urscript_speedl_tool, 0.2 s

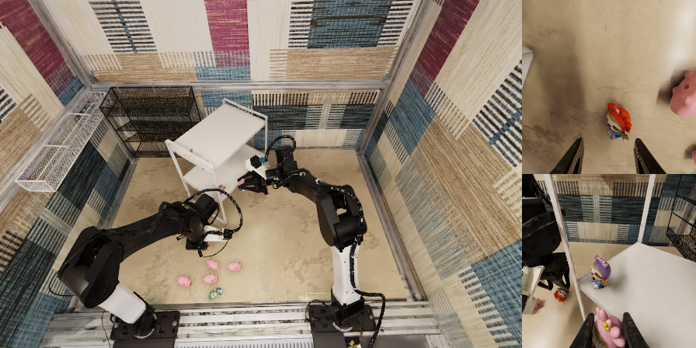R -79 701 522, -98 17 -11, -11 0 99, 27. L -227 837 362, -4 99 13, 4 13 -99, 45. Camera 898, -1 78 63, 100 1 0

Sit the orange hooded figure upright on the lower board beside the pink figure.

speedl(in_tool([0.000, -0.001, -0.002, 0.00, 0.00, 0.00]), a=5) # right
rq_move(201) # right
speedl(in_tool([-0.002, -0.001, -0.001, 0.02, 0.00, 0.01]), a=5) # left
rq_move(138) # left
